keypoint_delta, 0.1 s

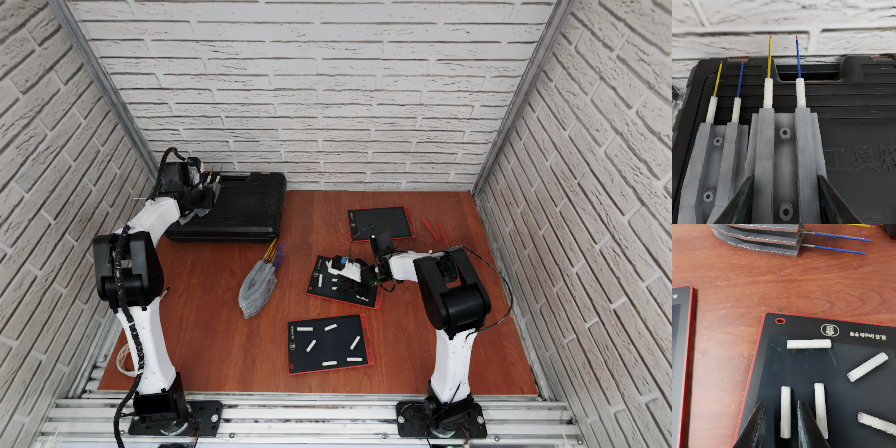R 20 878 474, -76 65 6, 9 1 100, 21. L -408 770 735, 1 67 74, 100 0 -1, 42. Camera 910, 1 78 63, 100 -1 0

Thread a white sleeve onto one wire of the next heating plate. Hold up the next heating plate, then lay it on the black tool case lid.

R500500500499500496500500505 L502523506456498503540498501
